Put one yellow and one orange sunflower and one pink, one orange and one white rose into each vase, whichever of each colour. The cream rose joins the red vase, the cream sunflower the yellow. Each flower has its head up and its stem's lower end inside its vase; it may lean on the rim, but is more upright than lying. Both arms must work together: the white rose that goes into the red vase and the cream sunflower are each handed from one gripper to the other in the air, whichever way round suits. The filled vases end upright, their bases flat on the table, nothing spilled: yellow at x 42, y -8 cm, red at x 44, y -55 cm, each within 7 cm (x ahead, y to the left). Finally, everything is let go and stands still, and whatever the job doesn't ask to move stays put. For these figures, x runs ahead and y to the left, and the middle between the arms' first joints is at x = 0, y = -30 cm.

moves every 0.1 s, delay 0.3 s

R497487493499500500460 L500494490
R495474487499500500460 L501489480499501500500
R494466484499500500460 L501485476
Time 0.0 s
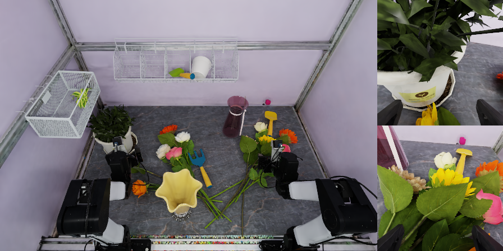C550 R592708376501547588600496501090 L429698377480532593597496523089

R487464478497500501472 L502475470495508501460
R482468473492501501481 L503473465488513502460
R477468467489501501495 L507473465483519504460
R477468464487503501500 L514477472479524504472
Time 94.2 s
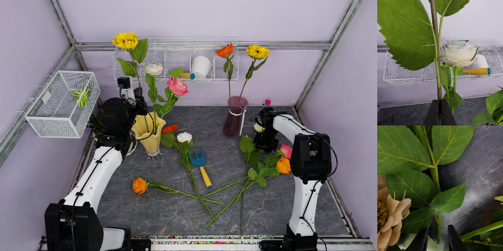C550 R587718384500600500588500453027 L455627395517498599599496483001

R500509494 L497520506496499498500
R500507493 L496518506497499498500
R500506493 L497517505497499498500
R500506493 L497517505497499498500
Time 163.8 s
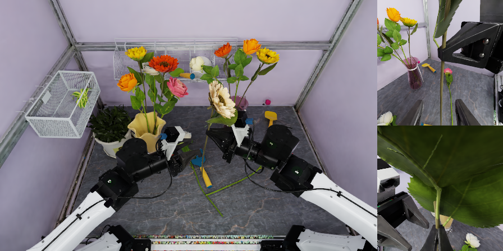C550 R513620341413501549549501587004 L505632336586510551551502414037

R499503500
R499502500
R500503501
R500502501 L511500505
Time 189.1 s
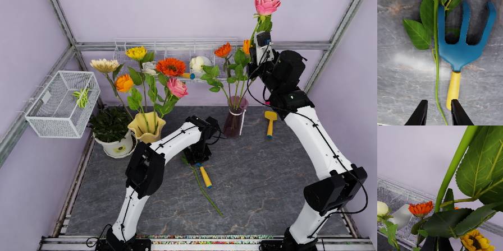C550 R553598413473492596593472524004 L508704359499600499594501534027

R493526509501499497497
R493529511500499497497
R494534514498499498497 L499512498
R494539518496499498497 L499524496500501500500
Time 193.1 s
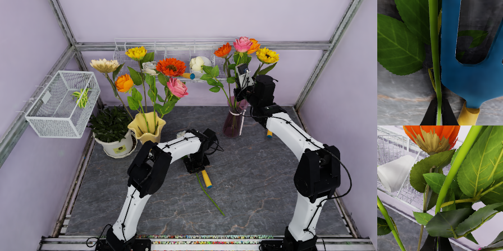C550 R551641428471515595591473532004 L508721359500600500594500534004

R498502501 L499501498
R498501501 L499501498
R497501501 L499501498
R498501501 L498501498
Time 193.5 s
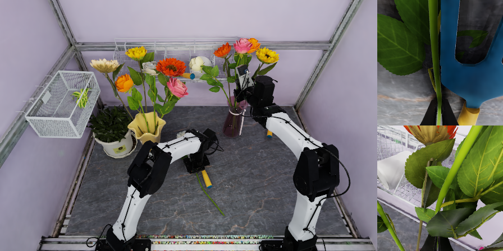C550 R551643429470516594591474533004 L508721359500600500594500533004

R498501501 L498501498
R498501501 L498501498
R498500500 L499501498
R498499500 L499501498
L499501498
L498501498
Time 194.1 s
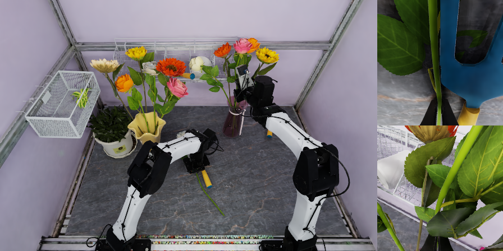C550 R551643429470516594591474533004 L508721359500600500594500533004

R500499499499500500523 L496487493506497503497
R500499499500500500523 L494473488512496505497
R500499499500500500517 L494471489513496506497
R506499492500501499523 L503461490518497505497
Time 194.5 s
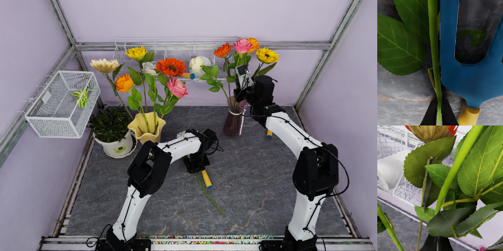C550 R551643430470517594591474533007 L508721359500600500594500533004

R512499484500501499522 L512453494522497502497
R516499478500501499512 L514449491524497501497
R518492468 L518445490525500500497
R519480462505501500500 L518444490525501498497
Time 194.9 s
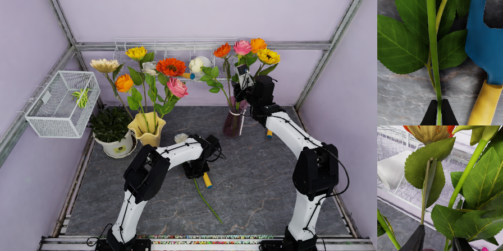C550 R551644429469518594591475534042 L505718351490599506594508532004

R515477466506501500500 L514452495522501497497
R514477464507500500500 L510453500522504494497
R515482462506500500500 L508454504523507492497
R517488456504501499500 L509452508524511490497
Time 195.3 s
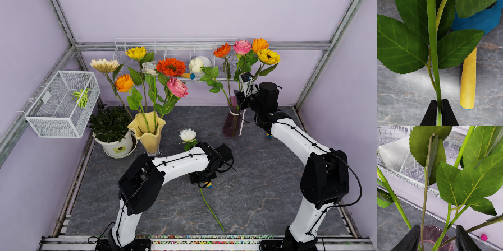C550 R555648421470522593591476535048 L510707344486596525596507527004

R518486454505501499500 L513449512526515487497
R516484454505500500500 L516449515526518486497
R515486454505500500500 L516450516525519485497
R506488454504497501500 L517449517525519485497
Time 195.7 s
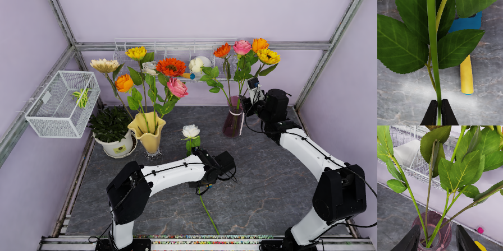C550 R558646409469521593591476535048 L508699341488591540598505519004

R497491454503494502500 L519448516525520484497
R487493455503490503500 L519446516526521484497
R481496456502488504500 L520444515526521484497
R474498457501486504500 L520441515526521483497
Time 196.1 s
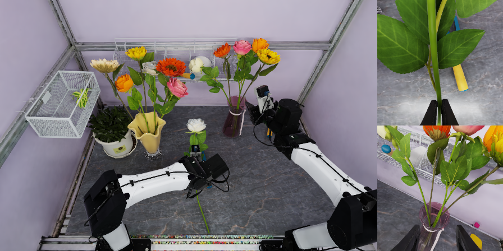C550 R562642396468517593590477536048 L507693342502584554600498499004

R472497457502486505500 L521439514526520483497
R473497457502485505500 L520437513526520482497
R474497457502485505500 L520436511525521482497
R475495457502486506500 L520435509525522481497
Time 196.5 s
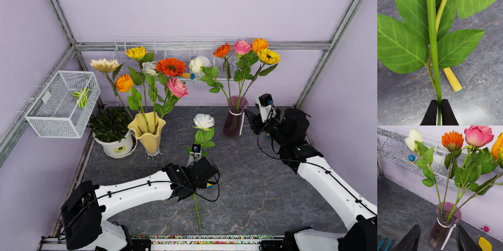C550 R556639383456513589587480545048 L507686342519574565597495477004

R474494456503486506500 L521433507525522481497
R476495456503486506500 L521431504526523481497
R477494457503486506500 L521429502527523481497
R479494457503486506500 L520427500527523481497
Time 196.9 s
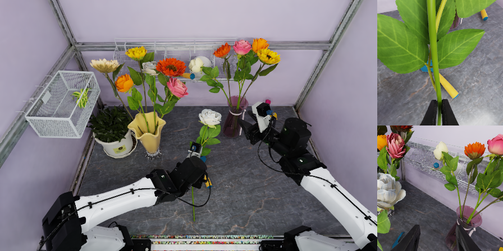C550 R547638371442509581580484558048 L508679344536562570590495458004

R479493457503486507500 L520425499528524481497
R480494456503487507488 L519424497528524481497
R480494457503487507488 L518424495528524481497
R488496470503492505493 L516432494524519482497
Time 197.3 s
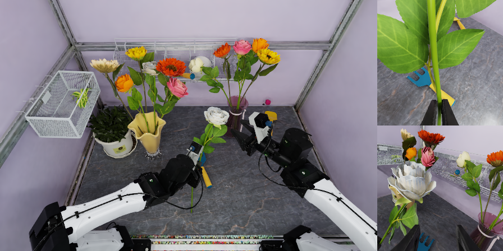C550 R539636358430505571571488570048 L510671344553549570580499440004

R490497474503493504500 L515433492523518483497
R491498476503494504500 L513434492523517483497
R489499474503493504500 L510434492522516483497
R494498482503496503500 L508438493520513484497
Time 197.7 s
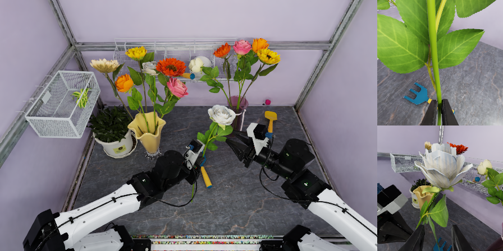C550 R532634347421499561561492579037 L513664344567536565568504427004

R496497486503497503500 L507440491519512484497
R496498488502497503500 L506442491518511485497
R495499487502497503500 L504443492518511485497
R496499488503498502500 L504444492517510485497
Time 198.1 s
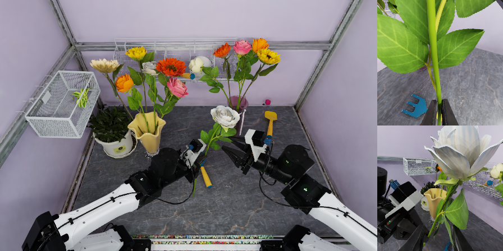C550 R528633340416496555555493583037 L515660344575528559560508420004

R497499489503498502500 L503445492516509485497
R499499490503499502500 L504446491516509486497
R499499490503499502500 L503446492516508486497
R498500490502499502500 L502447492516508486497
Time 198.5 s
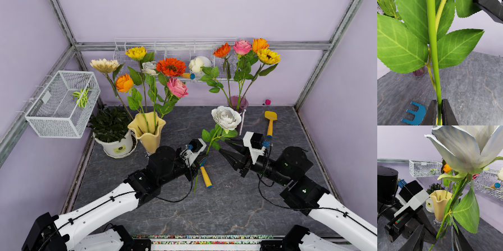C550 R525633337414495550551494586037 L515657344580524556555511417004

R500500493 L501448493515507486497
R503501496 L501451493514505487497
R504501499502502501500 L501453493513505487497
R504502499502502501500 L501454493512504487497
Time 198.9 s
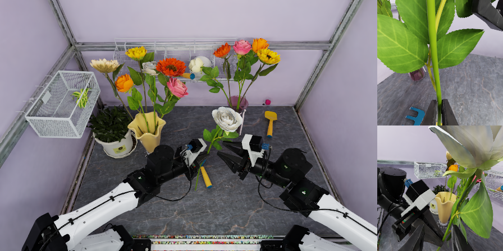C550 R523632334412494547547494588037 L516655343583521553551513415004

R504502499502502501500 L501454493512504487497
R504502499502502501500 L500457495511503488497
R504501499502502501500 L500465497509502490497
R503499500 L500475499506501493497
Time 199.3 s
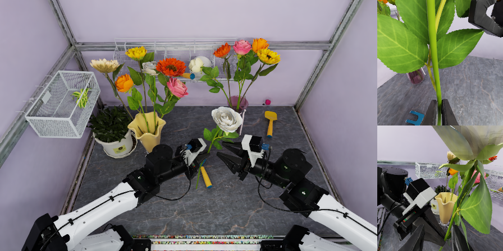C550 R523632334412493547547494588037 L517653343584517551549514414004

L500483501504500496497
L500489501502500497497
L500491501
L500495501
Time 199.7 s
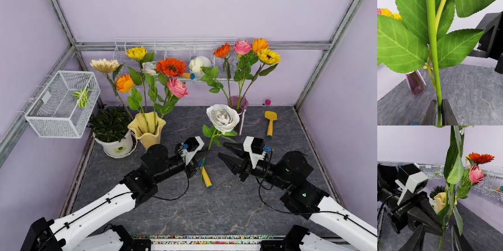C550 R524632334413492548548493587037 L517646341586507550548517414004

hold
hold
L500502501
L500502500
